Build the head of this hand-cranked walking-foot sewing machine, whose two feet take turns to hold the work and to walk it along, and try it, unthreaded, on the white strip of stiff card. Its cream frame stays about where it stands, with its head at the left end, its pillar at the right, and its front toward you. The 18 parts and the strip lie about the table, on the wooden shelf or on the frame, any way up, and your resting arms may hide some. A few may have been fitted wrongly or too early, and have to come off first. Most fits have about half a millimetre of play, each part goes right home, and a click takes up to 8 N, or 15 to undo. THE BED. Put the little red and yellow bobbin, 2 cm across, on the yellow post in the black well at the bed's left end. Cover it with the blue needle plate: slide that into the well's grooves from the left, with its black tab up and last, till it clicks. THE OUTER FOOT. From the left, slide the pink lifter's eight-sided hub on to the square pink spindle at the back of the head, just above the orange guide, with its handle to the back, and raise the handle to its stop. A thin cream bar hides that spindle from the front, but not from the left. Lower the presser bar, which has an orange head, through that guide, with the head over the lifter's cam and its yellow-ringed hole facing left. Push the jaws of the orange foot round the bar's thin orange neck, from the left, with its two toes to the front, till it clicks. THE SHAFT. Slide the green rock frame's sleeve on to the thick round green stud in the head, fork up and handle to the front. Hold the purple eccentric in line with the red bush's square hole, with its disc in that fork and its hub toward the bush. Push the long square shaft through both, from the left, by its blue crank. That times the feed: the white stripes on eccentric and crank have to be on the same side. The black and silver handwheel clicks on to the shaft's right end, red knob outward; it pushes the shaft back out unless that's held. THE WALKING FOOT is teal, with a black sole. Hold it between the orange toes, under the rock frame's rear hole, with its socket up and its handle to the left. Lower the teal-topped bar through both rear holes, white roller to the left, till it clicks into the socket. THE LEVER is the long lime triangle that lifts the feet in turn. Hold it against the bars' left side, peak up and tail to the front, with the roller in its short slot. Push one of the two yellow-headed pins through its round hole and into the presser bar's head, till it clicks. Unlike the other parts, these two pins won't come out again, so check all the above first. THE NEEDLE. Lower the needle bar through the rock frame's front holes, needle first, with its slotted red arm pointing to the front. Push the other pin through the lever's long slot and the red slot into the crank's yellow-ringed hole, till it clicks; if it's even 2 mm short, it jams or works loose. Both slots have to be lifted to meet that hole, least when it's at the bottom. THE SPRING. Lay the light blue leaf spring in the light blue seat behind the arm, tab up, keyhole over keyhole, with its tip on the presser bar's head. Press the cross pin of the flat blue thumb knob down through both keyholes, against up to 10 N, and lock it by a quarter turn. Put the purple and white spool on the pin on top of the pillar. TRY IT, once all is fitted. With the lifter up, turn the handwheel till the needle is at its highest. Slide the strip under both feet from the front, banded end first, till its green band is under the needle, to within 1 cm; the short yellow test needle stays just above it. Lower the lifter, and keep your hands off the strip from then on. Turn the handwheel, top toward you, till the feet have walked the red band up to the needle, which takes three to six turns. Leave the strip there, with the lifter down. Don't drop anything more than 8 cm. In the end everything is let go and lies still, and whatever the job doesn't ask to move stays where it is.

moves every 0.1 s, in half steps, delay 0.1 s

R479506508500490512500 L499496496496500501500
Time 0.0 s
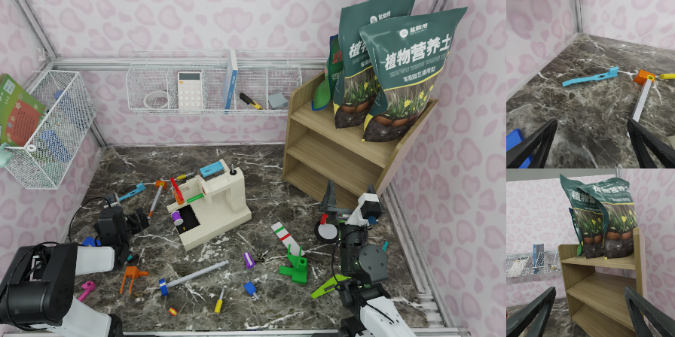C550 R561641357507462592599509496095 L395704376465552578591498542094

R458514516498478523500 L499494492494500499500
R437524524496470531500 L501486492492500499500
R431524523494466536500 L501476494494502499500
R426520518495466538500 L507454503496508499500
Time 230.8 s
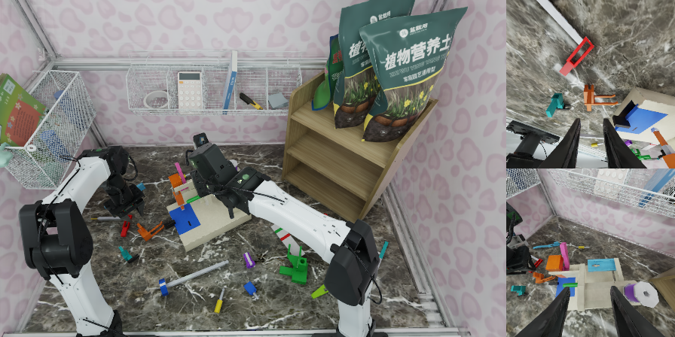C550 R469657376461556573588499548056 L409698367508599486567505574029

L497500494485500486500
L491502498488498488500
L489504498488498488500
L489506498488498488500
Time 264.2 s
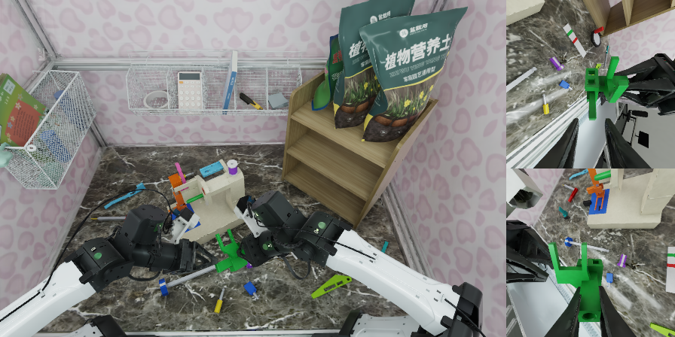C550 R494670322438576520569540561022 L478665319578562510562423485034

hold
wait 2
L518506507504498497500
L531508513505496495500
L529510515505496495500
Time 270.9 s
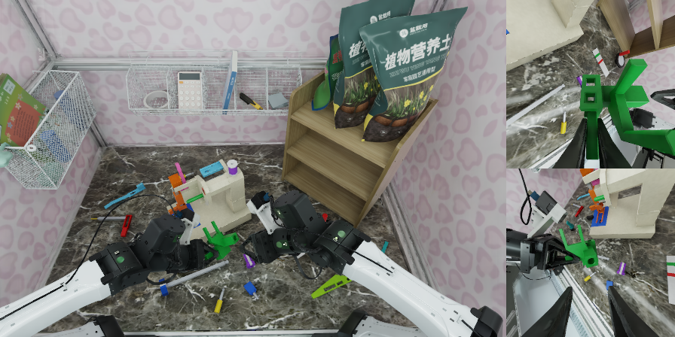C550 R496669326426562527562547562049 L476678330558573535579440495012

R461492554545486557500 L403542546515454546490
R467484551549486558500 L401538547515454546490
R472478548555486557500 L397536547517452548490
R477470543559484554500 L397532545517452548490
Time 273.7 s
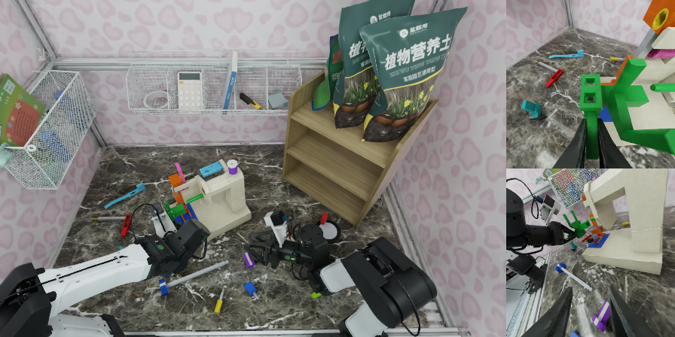C550 R495695342407514534536543583049 L439688355461557573586495550012

L489482508508492519490
L482484501506492519490
L475484498506490519490
L475482498506490519490
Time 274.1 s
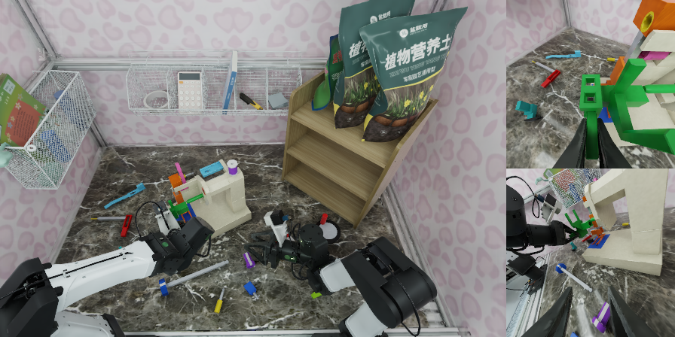C550 R495695342407513534536543583049 L441688356462557573586494550012

L475484498506490519490
L473484497506492521490
L475486496506492519490
L477488496505494517490
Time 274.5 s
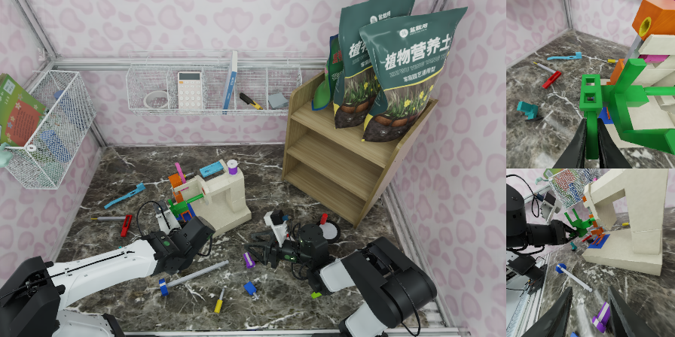C550 R495695342407513534536543583049 L441687357459555573586495551012

L481490497503494514490
L488492500501496508490
L494494501
hold
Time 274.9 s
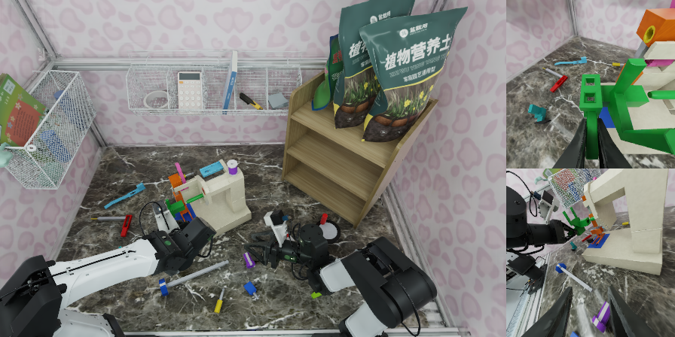C550 R495695342407514534536543583049 L439686356454552572585500553012

hold
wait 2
L507502503
L511502506
L516502509502500498490
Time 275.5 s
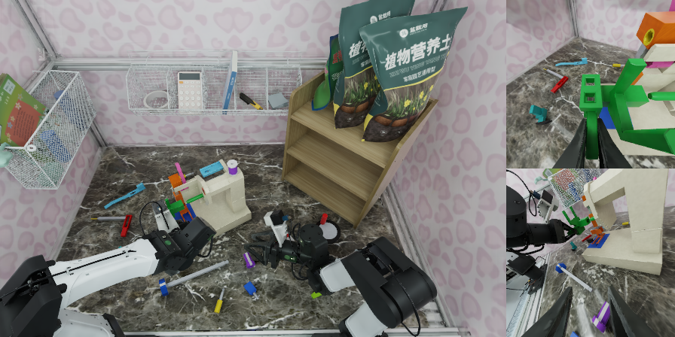C550 R495695342407514534536543583049 L439686357454551572584500554012

L514502508
L509500504
L507498503
L506498501
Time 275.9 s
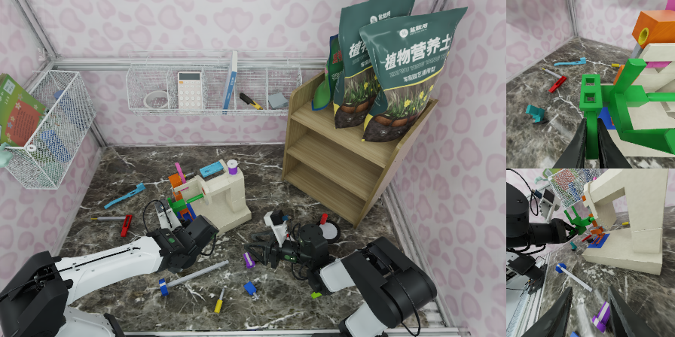C550 R495695342407514534536543583049 L440686358454551572584500554012

L504500501
L504500499
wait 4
L505500503
L507500505
L511500506
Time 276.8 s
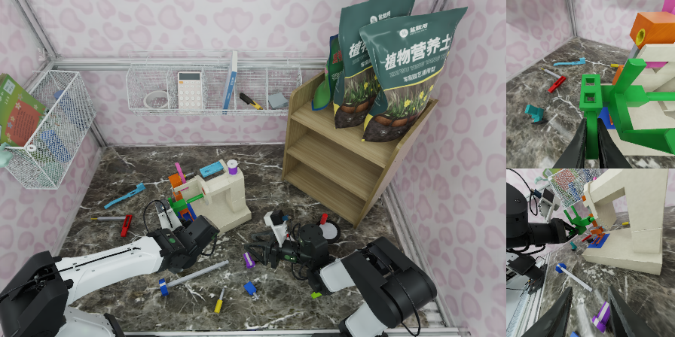C550 R495695342407514534536543583049 L441686358454551573584500554012

L511498506
L511496506
L511496506
L511496506
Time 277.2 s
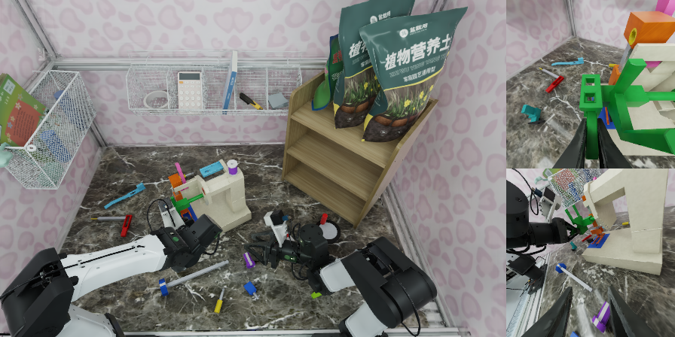C550 R495695342407514534536543583049 L442686359454551573584499554012

L511498504
L506498501
hold
hold
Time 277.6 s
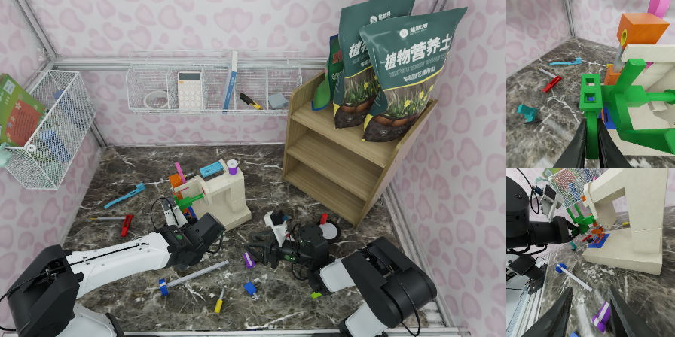C550 R495695342407514534536543583049 L444686360454551573584498554012

hold
L505498503500502500490
L509500506500504500490
L512500510
L517500513
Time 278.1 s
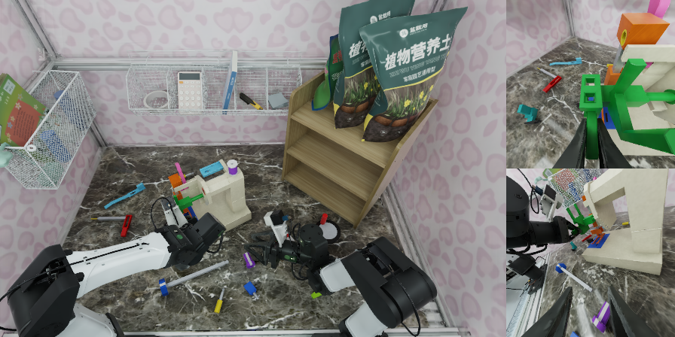C550 R495695342407514534536543583049 L444686360454551573584499554012

L521500512
L521500512
L521500512
L516500509
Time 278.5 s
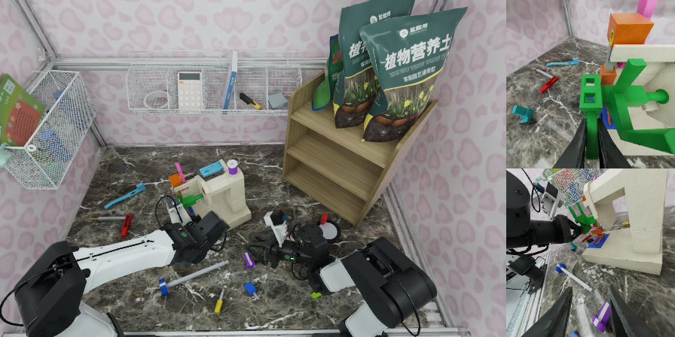C550 R495695342407514534536543583049 L447686361455551573585498553012

L516500509
L514500508
L514500508
L514500508
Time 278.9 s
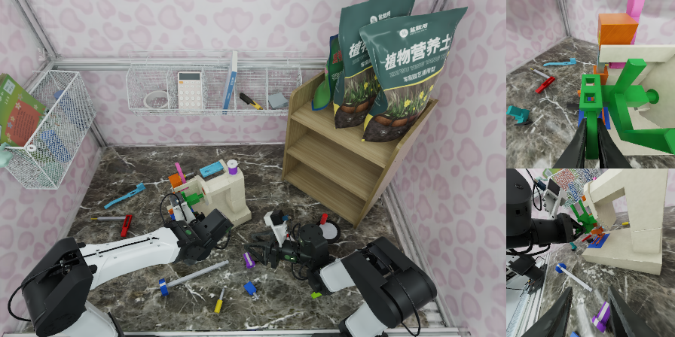C550 R495695342407514534536543583049 L449686363455551574585498553012

L514500508
L514500508
L516500509
L516500509
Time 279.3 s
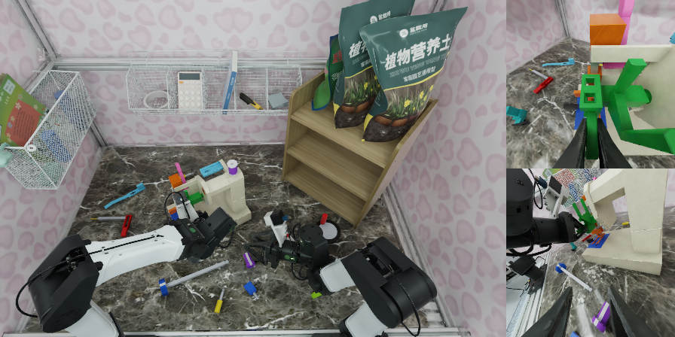C550 R495695342407514534536543583049 L451686364455551574585499553012

L500500500
L500500500500500500490
hold
hold
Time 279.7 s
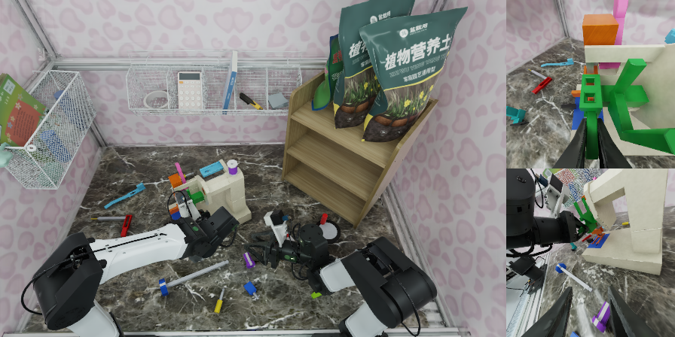C550 R495695342407514534536543583049 L452686364455551573585499553012

L500500500
L502500502
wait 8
L500500500
L498500498
L498500498500500500527
L498500498500500500527
L498502498500500500521
L499506496
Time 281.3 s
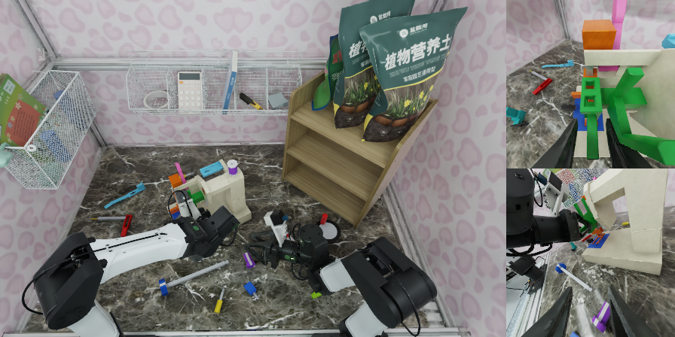C550 R495695342407514534536543583049 L452685365454549574585499553037

L499508496
L499510494
L499510494
L499508496
L499508496
L499508496
L499508496
L497508496
L497508496
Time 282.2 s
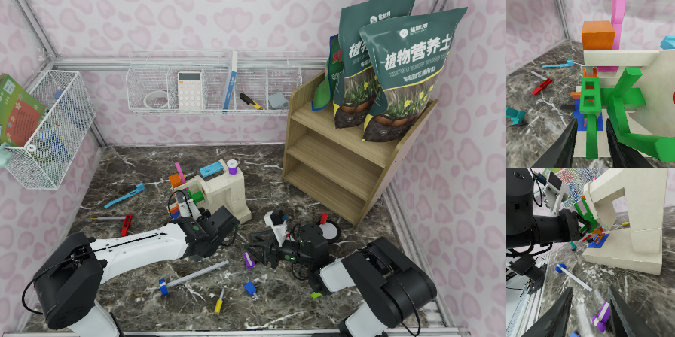C550 R495695342407514534536543583049 L452685365454549574585499553038

L497504496
hold
hold
hold
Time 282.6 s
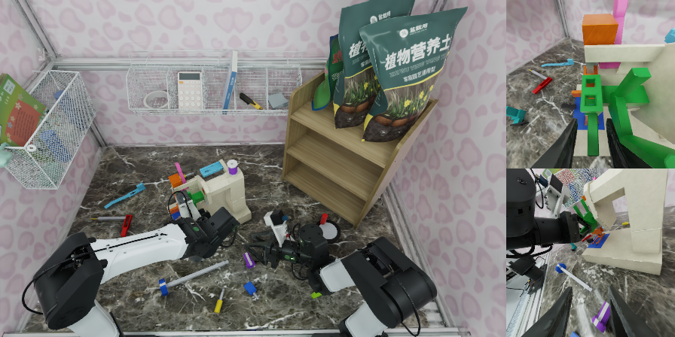C550 R495695342407514534536543583049 L452686364455550574585500553038

R520502523495514497500 L499494484496500503500
R541502545493526493500 L498488468495498505500
R541502543493526493500 L498488468495498505500
R546496549493528493500 L512478465496500503500
R552496549493528493500 L524468465498504498500
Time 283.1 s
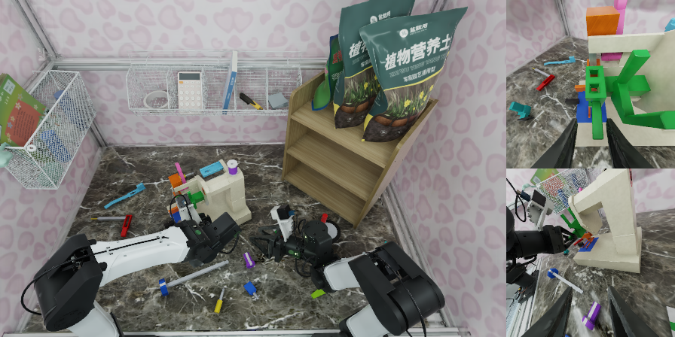C550 R500694348411515542545543579049 L453686361454551573585502552038

R553494547493528495500 L531466468
R558488548495530495500 L534478473495514497500
R559486546495530495500 L535492479491522498500
R552488541495526497500 L534498484489524498500
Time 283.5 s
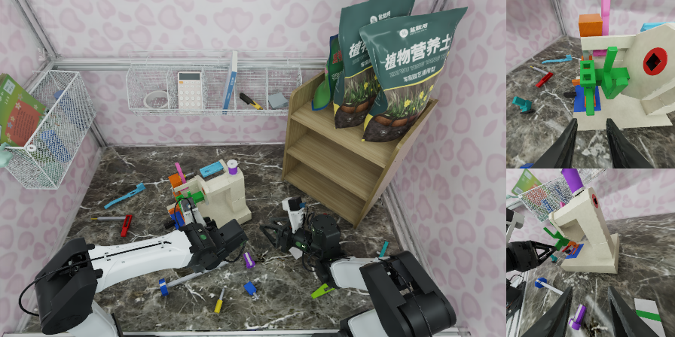C550 R509691356419518556558543569049 L458683356459553574588501548038

R554478541500526498500 L539506483488534500500
R556474540502524500500 L547516481484540501500
R540478527502518500500 L555518480482548501526
R521486516500510500500 L561516481482552499526
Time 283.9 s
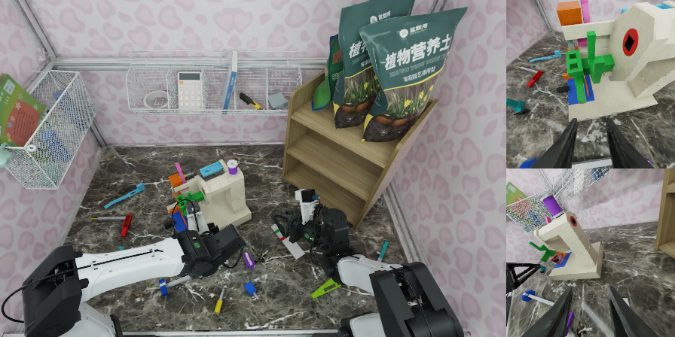C550 R519687364428517568568541561049 L463684352471558576594502534044

R503498504 L566514482482554499513
L568514481482556499500
L570512483483558497500
L570512483483558495500
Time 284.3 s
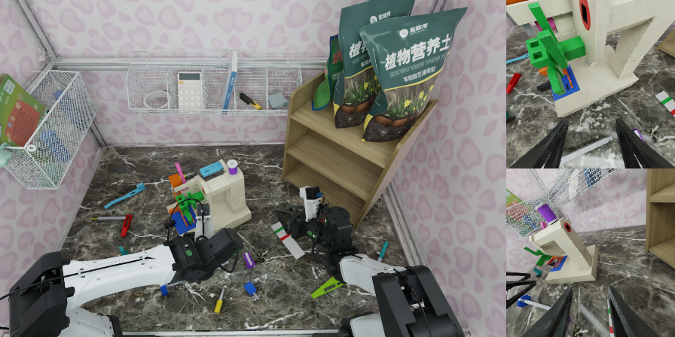C550 R520687365430518570569542559049 L471687349490566574599503510063

R498496500 L568508485485558495500
L567508490486558492500
L560510493489560494500
L552512496491560494500
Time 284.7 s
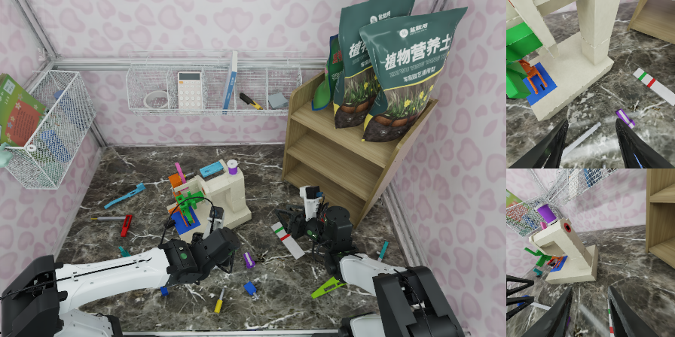C550 R520686365431518570569542559049 L480690345510573567599501483063

L549510499493560493500
L548510497497560492500
L546512498501562492500
L544514496502562491500
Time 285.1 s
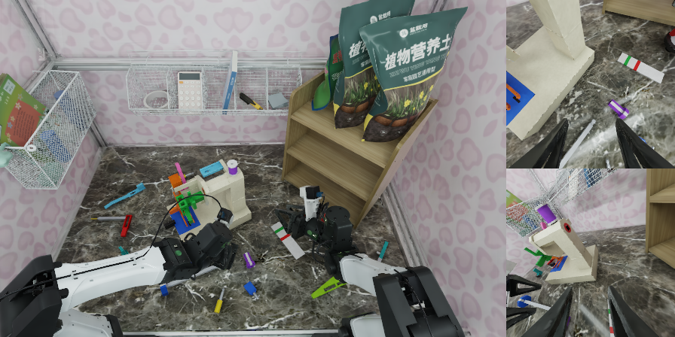C550 R520686365431518570569542558049 L484694344525577558592499462063

L542514494506562491500
L544512494510562488500
L545514492512562488500
L547516489514562487500
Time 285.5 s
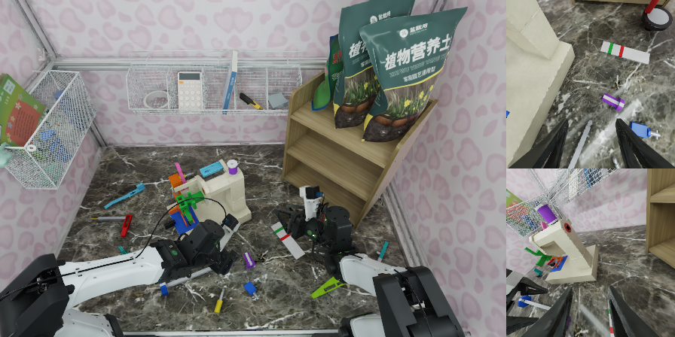C550 R520686365430518570569542559049 L486700341542578547577497437063

L548516487516560487500
L546514485516554487500
L541506490516546487500
L532502498514534487500
